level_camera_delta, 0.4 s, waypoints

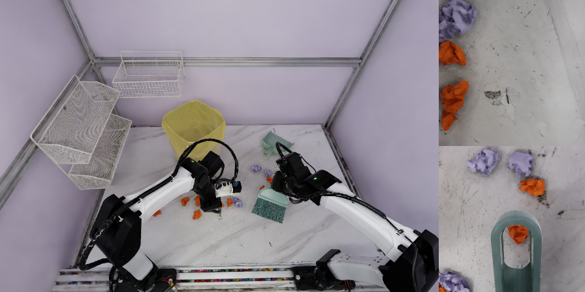R 233 728 417, -9 85 52, 93 25 -25, 21. L 2 770 351, 35 94 -4, 12 -9 -99, 44. Camera 893, 1 77 63, 100 -1 0

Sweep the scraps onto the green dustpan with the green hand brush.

R445467466528492515479 L520454470477480493496
